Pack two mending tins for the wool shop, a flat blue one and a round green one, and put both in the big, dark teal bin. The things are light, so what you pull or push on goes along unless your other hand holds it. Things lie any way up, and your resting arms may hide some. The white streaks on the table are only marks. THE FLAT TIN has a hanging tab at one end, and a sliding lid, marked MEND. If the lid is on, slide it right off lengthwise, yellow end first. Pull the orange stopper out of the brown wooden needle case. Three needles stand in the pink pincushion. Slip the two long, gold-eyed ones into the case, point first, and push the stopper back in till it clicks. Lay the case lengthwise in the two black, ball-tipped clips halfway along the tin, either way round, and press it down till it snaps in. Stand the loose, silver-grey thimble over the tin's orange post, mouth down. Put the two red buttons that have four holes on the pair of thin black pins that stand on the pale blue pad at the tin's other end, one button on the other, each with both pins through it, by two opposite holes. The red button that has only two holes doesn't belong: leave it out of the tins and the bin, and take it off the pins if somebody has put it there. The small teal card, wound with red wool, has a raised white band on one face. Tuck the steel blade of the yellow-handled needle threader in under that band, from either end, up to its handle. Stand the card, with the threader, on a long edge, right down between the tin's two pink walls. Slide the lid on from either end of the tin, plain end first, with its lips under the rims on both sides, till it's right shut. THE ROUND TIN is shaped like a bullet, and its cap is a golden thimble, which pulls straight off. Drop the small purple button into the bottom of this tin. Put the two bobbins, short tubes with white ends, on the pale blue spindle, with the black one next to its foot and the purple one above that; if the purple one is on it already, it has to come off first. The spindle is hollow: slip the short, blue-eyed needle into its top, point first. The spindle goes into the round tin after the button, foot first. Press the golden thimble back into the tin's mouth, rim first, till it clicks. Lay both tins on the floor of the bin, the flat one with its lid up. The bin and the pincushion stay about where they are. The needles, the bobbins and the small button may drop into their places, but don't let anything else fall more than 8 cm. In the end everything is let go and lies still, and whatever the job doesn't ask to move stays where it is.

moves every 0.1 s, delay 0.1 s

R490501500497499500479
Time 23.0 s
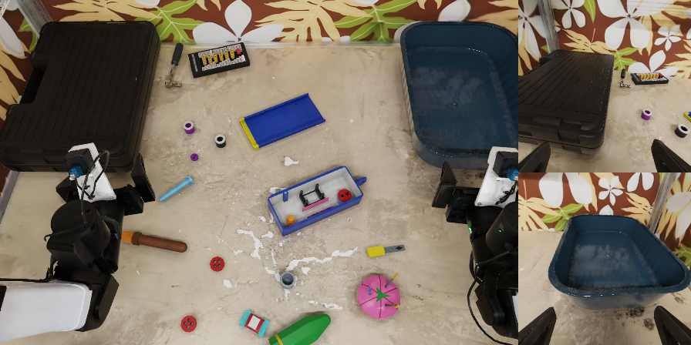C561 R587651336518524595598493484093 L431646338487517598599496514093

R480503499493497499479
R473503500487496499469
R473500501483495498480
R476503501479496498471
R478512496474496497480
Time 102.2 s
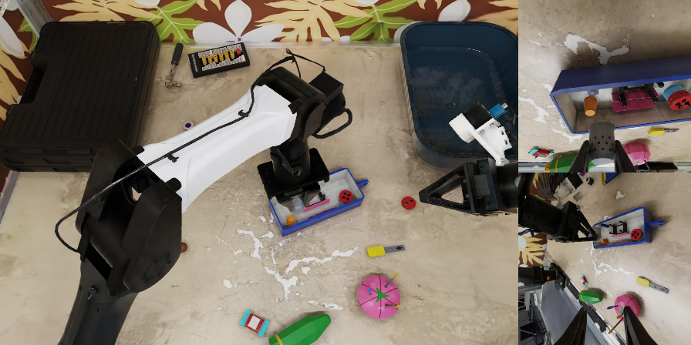C561 R555632312426565513566571524035 L511661321511597478595495530023

L493504495496499504500
L495501496498499503500
L498499498
hold
hold
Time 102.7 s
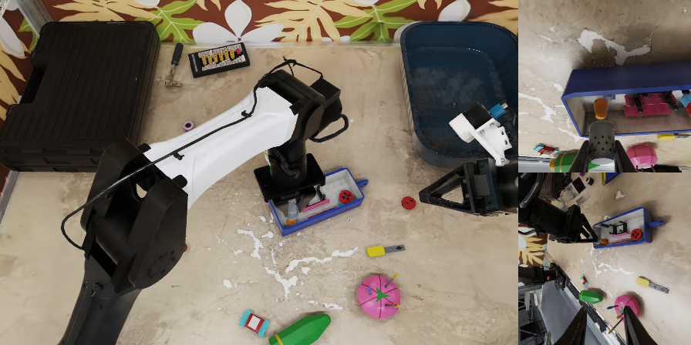C561 R555632312426565513566571524035 L509663320508596475595500531023

L501499501
L501499501
L501499501
L501499501
L502499501
L501499501
L501499501
L501499502
L501501501
L501502501
L502504500
L503505499500501499500
L502506498
L501507498
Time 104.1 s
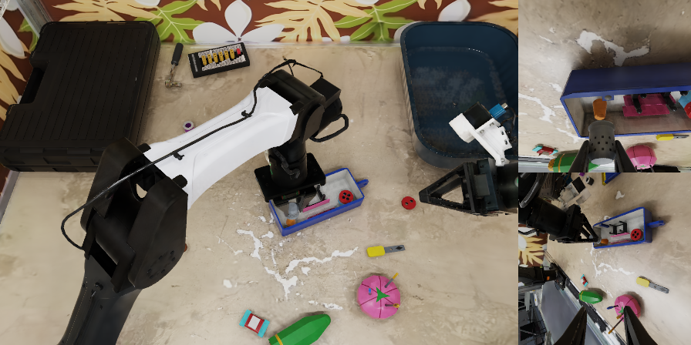C561 R555632312426565513566571524035 L509663321509597476595499532023

L501509497
L500510496
L500510496
L500509496
L500509496
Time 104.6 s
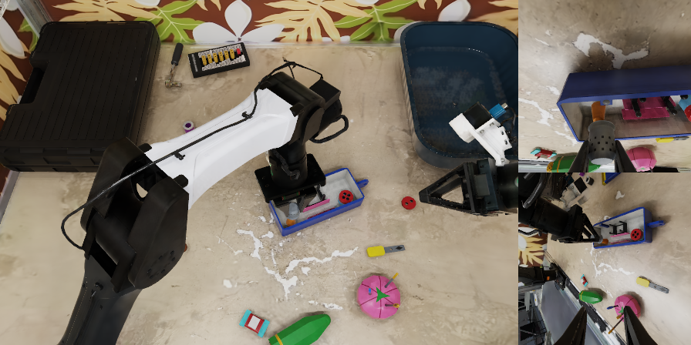C561 R555632312426565513566571524035 L509664321509597476595499532023

L500509496
L500509496
L500509496
L500509496
L499510495
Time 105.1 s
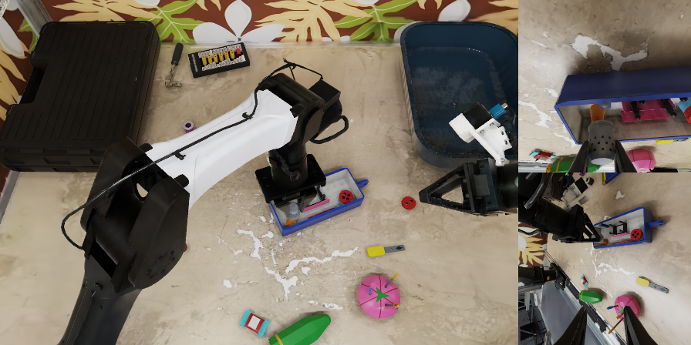C561 R555632312426565513566571524035 L510664321510597476595498532023

L499511495
L499512495
L500511496
L500511497
L500511496
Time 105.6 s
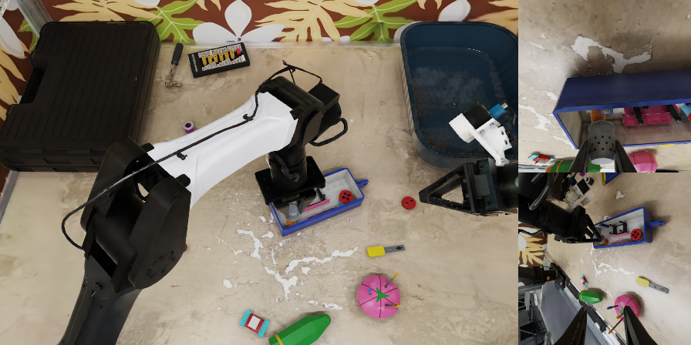C561 R555632312426565513566571524035 L509666321510597476595498532023

L500510495
L499509495
L499509495
L499509495
L499509495
L499509496
L499508496
L499509496
L499508496
L499508496
L499508496
L499508496
L499500497499500502500
L500491498
L499486496498498503500
L500482494497498504500
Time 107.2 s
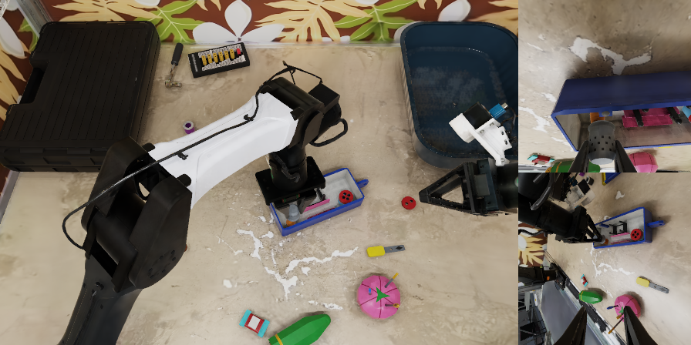C561 R555632312426565513566571524035 L510666321509597476595499532023

L499483495498498503500
L499487496499499503500
L497492496
L498492498
L499492500
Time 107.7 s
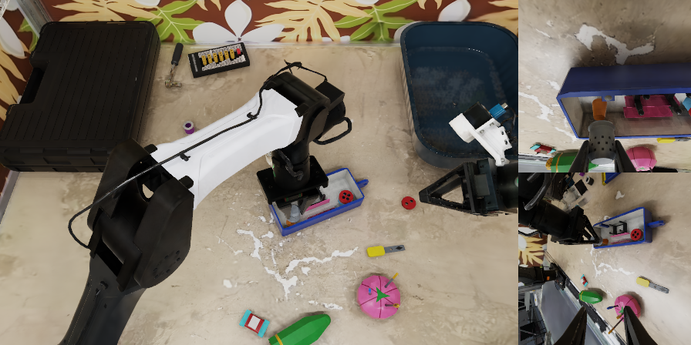C561 R555632312426565513566571524035 L510664319507596474594502533023

L499492500
L500494500
L499496499
L499497500
L500498501
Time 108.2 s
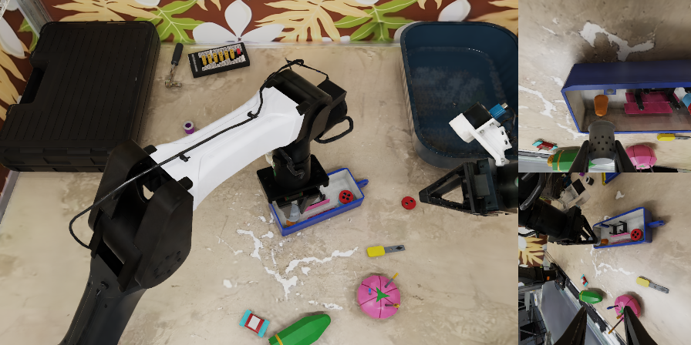C561 R555632312426565513566571524035 L509662319506596474594504533023

L500498501
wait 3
L500502501
L500503501
L500505501
L500507501
L500509501
L499510500
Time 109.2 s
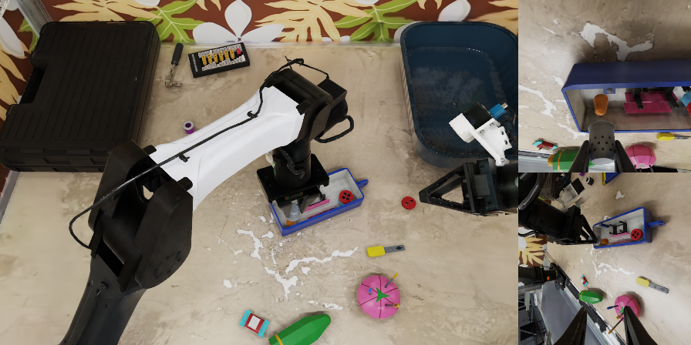C561 R555632312426565513566571524035 L509662319506596474594503533023

L499511500
L499511500
L500509501
L500508501
L500506502
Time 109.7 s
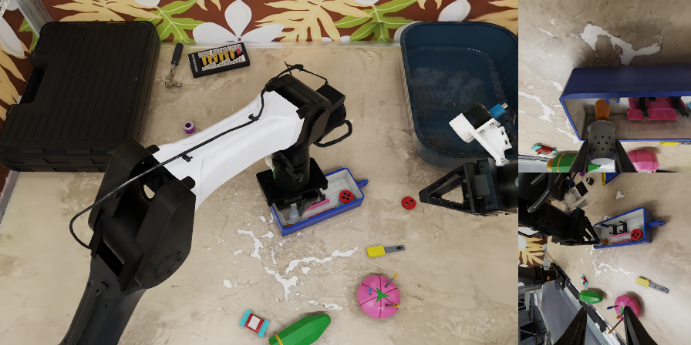C561 R555632312426565513566571524035 L509664319506596474594503533023

L500507501
L499507501
L499507500
L499508500
L499507500
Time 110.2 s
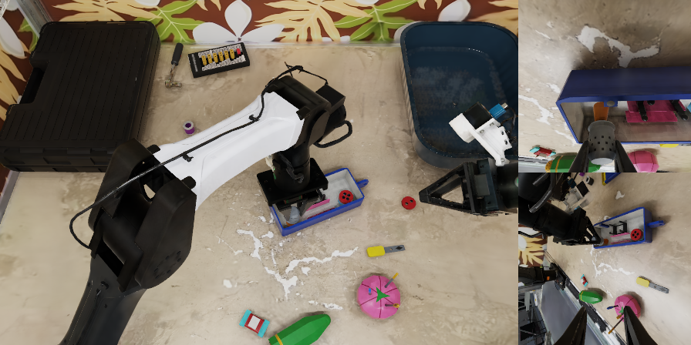C561 R555632312426565513566571524035 L509665319506596474594503533023

L499508500
L499509500
L499510501
L499510501
L499509501
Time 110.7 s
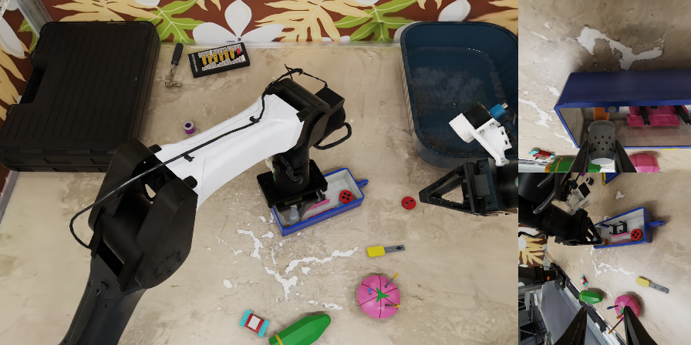C561 R555632312426565513566571524035 L509666319506597475594503533023

L499508500
L499507501
L499506500
L499505500
L499504500
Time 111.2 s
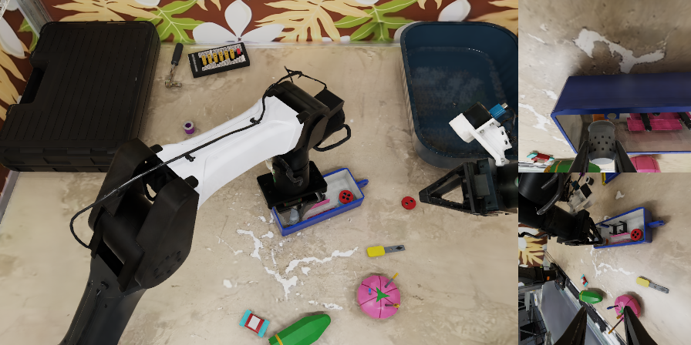C561 R555632312426565513566571524035 L509668319506597474594503533023

L500502501
hold
hold
hold
hold
hold
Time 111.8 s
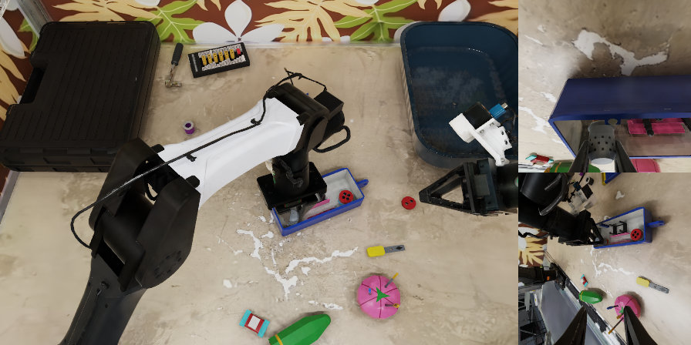C561 R555632312426565513566571524035 L509668319506596474594503533023

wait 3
L500502501499500499500
L499504501498500498500
L499506501497500497500
L499507501497501496500
L499506501497501496500
L500504499498501497500
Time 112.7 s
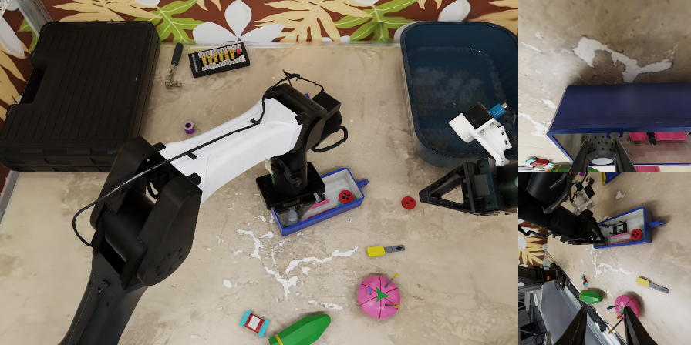C561 R555632312426565513566571524035 L509670320507596473594503533023

L501502499
L501501499
L501500499499501498514
L501500499499501498505
hold
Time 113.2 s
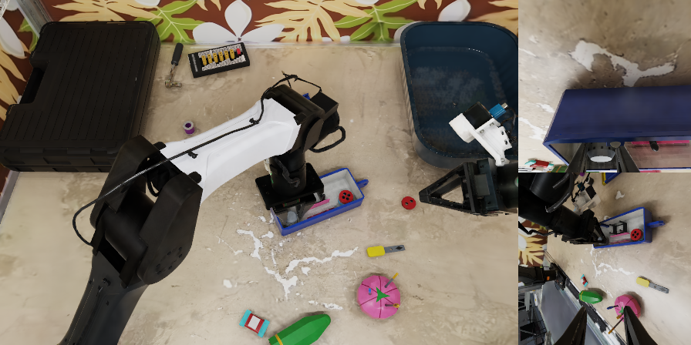C561 R555632312426565513566571524035 L509671320508596472595502532032

hold
hold
hold
hold
hold
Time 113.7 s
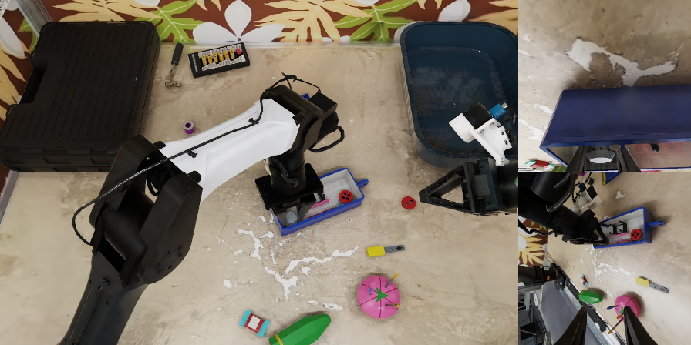C561 R555632312426565513566571524035 L509671320509595472595501532028

hold
L500490500
L500480500
L499469499
L500459500
L485463497501494501500
L470468492502488503500
L457476489503481505505
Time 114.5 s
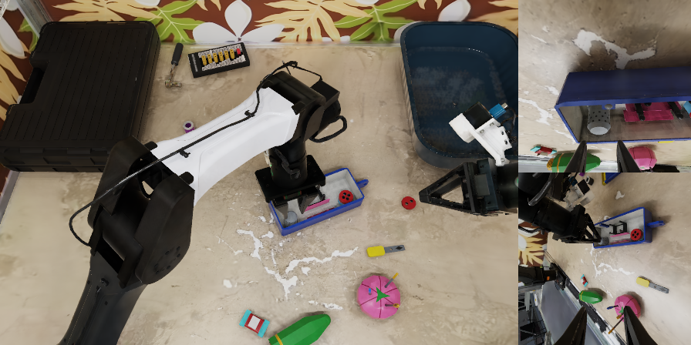C561 R555632312426565513566571524035 L506664318508595470594503534028

L457479494507477504505
L462484499510475504505
L463489502511474504500
L463491503512473505500
L462492504512473505500
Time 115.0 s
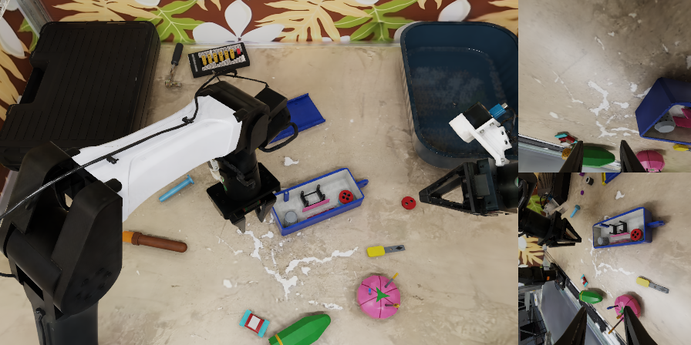C561 R555632312426565513566571524035 L486661313509597476578509562034

L462492504512473506500
L461493504512473506500
L460494503512472507500
L459494503512472507500
L459494503512473507500
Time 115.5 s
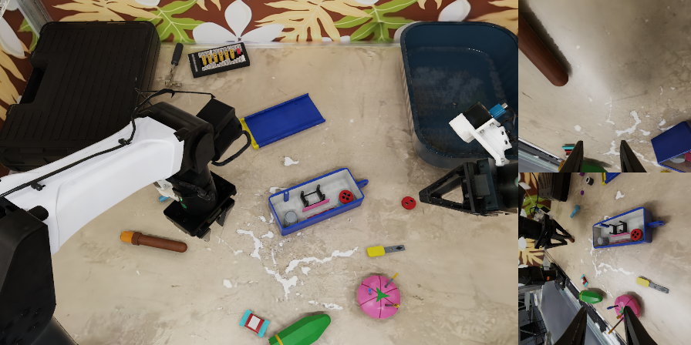C561 R555632312426565513566571524035 L469662310507599486553508584034

L460494503511474507500
L471494505509480505500
L475494505509483505500
L477495504508485505500
L476495502508485505500
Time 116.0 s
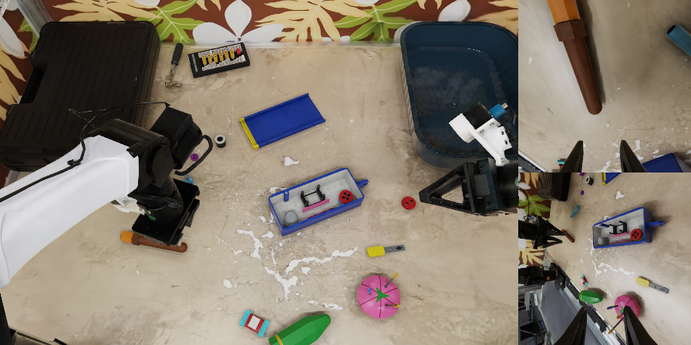C561 R555632312426565513566571524035 L458662309505600493533505594034

L478494503507486505500
L485493505507490504500
L488495505506493503500
L489498504505495503500
L488499503505495503500
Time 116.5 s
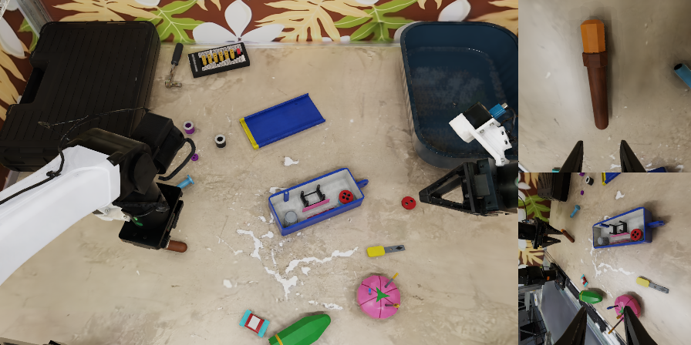C561 R555632312426565513566571524035 L453663309503600495524504597034

L489499503505495503500
L489498504506496502500
L489498505506496502500
L491497505505497502500
L494495505505498502500
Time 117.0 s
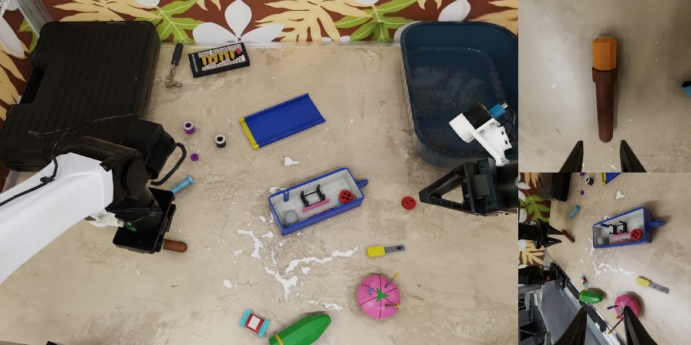C561 R555632312426565513566571524035 L450665308503600496520503598034

L496494505505499502500
L496494505505499502500
L496493504504499502500
L496493504504499503500
L497494504504499502500
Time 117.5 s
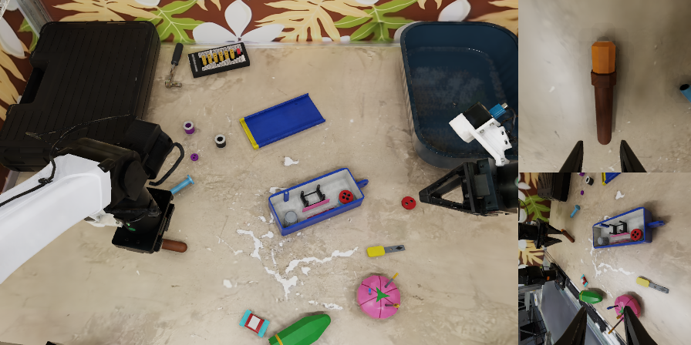C561 R555632312426565513566571524035 L450664309502600499520501598034

L497496503502499502500
L499498502
hold
hold
hold
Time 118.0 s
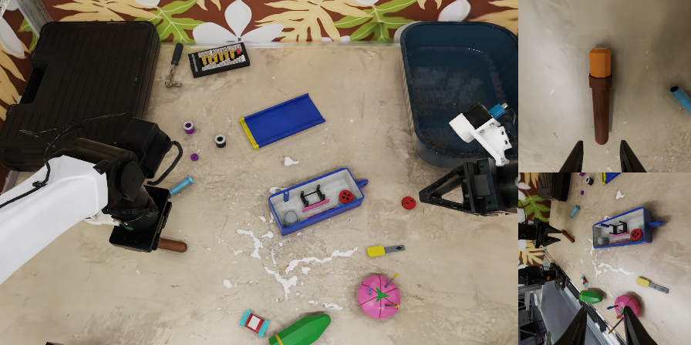C561 R555632312426565513566571524035 L449664309500600500519500598034

hold
L501508501
L501514501
L500517500
L500521498
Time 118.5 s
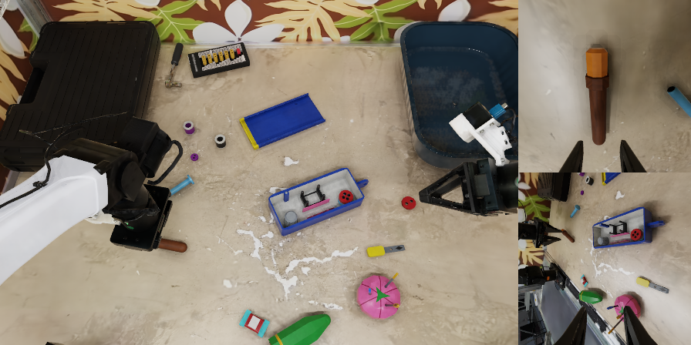C561 R555632312426565513566571524035 L449665310501600502519498598034

L500521498
L500519499
L500516499
L500515498
L500516497
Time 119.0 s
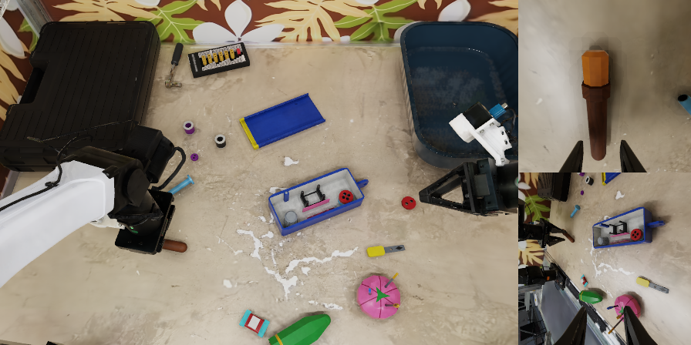C561 R555632312426565513566571524035 L449669311501600502519498598034

L500517497
L499517496
L499514497
L499511496
L500509496
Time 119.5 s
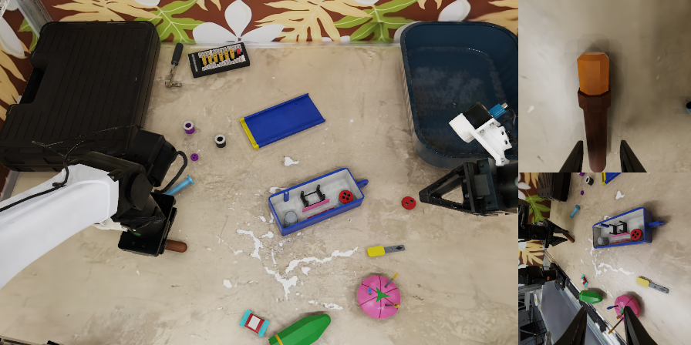C561 R555632312426565513566571524035 L450672311501600502519498598034

L499508496
L499508495
L499508495
L499507495498500500475
L500504497499500500475
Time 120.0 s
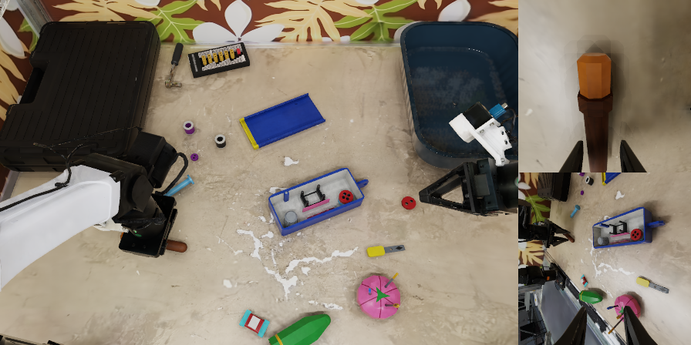C561 R555632312426565513566571524035 L449674310500600500519499598022

L500501499500500500487
L500501500500500500492
L500501500500500500492
L500501500500500500492
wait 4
R489500495499499498500 L505490499501501500490
R478500490497498496500 L509479498502503500490
R467500485495497491500 L513478497505508500490
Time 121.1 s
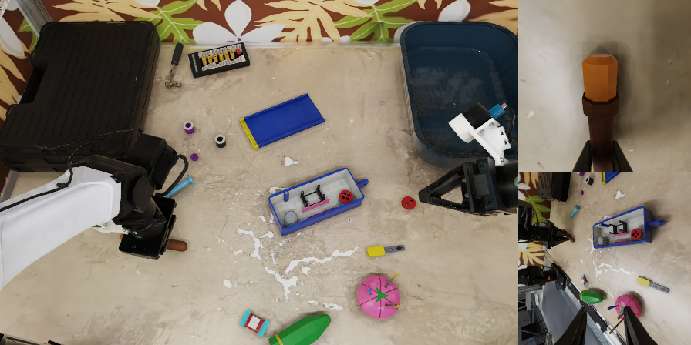C561 R551632311426566510567570524035 L450673309500600500521500598018

R463501481493497487500 L517477498508512500490
R470502484493500486500 L516480501510513500490
R472502488493501484500 L513485500510514501490
R471499490494502483500 L511489499510516501490
R471499491495501484500 L510489501511516501490
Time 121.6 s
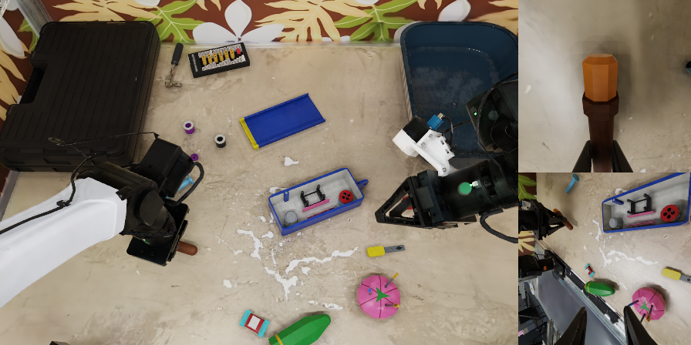C561 R536632304435576498574563525035 L456670307501600508534492594018

R471503489493502483500 L512488504513518500490
R472507488491503482500 L514487505514519500490
R476507489492502483500 L513487506513517500490
R483511492494503487500 L514487506514519500490
R489516495496504490500 L516487506515521500490
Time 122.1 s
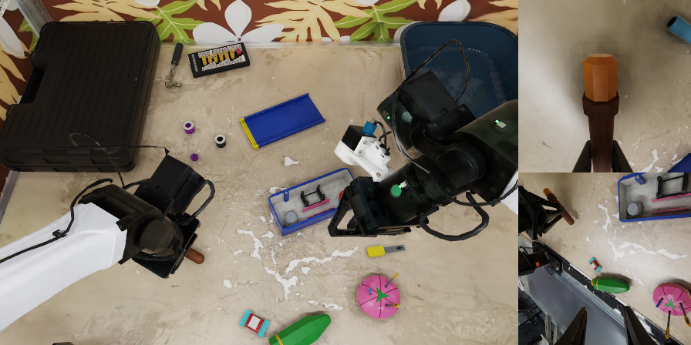C561 R522632299448585488582553523035 L460669306504598519552482584018

R495514497498504493500 L518486505517523500490
R498510499500503495500 L520485506518525500490
R501507502501502496500 L520484508519525500490
R502507502501502496500 L521484508519525500490
R502507501501501497500 L522484508520525500490
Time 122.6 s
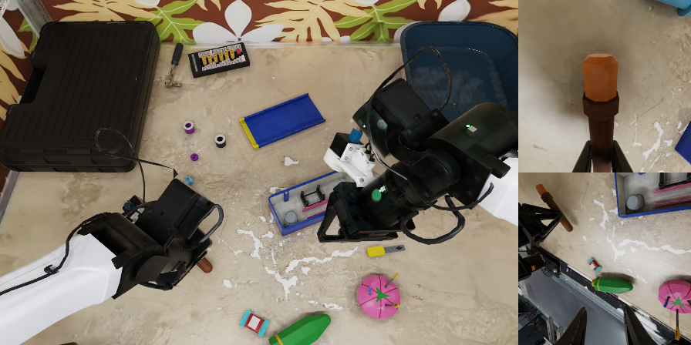C561 R520634298451587488584550520035 L466668303511595531573472562018

R502506501501500497500 L523483508520525499490
R502506500 L523482509520525499490
R502505500 L523481510520525499490
R501504499 L525481509521525498490
L525481508521526498490
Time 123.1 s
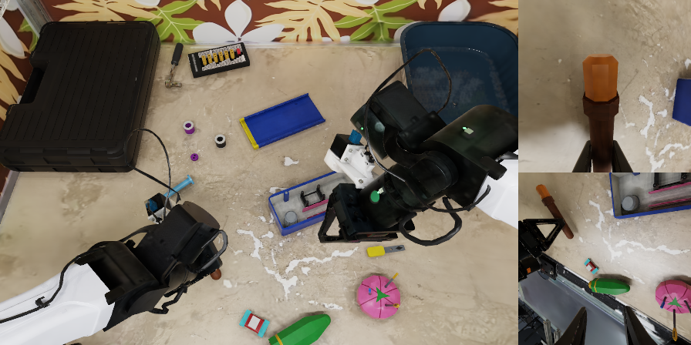C561 R521636298454588489586548520035 L473668302522588542588463529018

L526480508521526498490
L527478509521526498490
L529477508521526497490
L530477507521527496490
L531477506521527496490
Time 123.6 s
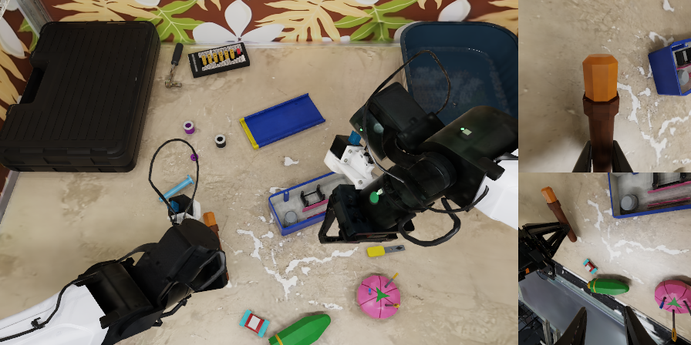C561 R521636298454588489586547520035 L478667301533582548593463500018

L532476505521528495490
L534475504521528495490
L534474504521529494490
L534473504521529494490
L533473504521529494490
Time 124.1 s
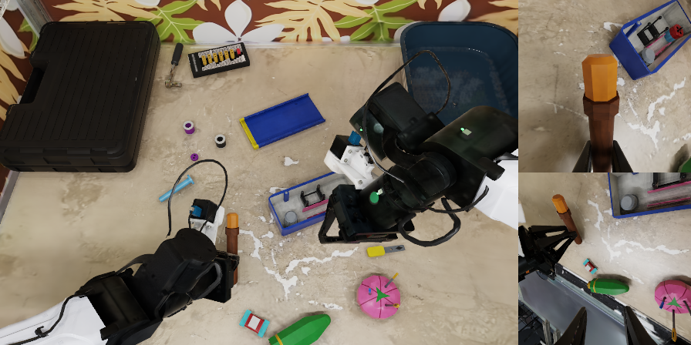C561 R521636298454588489586547520035 L485666300549573548586466463018

L533474503521528494490
L533476502521528495490
L533476502521529495490
L533475501521529494490
L532473501522529494490
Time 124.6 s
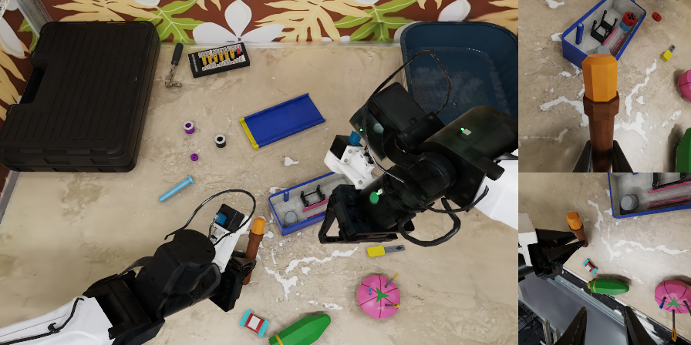C561 R521636298454588489586547520035 L492665299562567542572473436018

L531473501522529494490
L531473501522529494490
L531473501522529493490
L533471501522529493490
L534468502522528492490
